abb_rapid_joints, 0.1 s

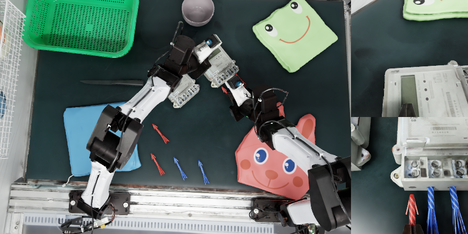R joints 19 104 44 13 -15 -14, 381 -120 31, 53 47 -71, 65 -76 -2, 5. L joints -29 134 93 4 21 16, 511 -39 64, 48 -66 -57, -81 -58 -1, 0. Camera 175 59 940, 13 1 -99, 4 -100 0
T_ROB_R: MoveAbsJ [19.0,104.1,44.3,13.0,-14.6,-13.9], vmax, fine, tool0;
T_ROB_R: g_MoveTo 5.1;
T_ROB_L: MoveAbsJ [-28.6,134.5,93.5,3.7,20.6,16.3], vmax, fine, tool0;
T_ROB_L: g_MoveTo 0.0;

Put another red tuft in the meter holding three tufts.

T_ROB_R: MoveAbsJ [19.1,104.5,44.9,12.8,-14.6,-13.8], vmax, fine, tool0;
T_ROB_R: g_MoveTo 0.0;
T_ROB_L: MoveAbsJ [-28.6,134.8,93.4,2.2,20.9,16.7], vmax, fine, tool0;
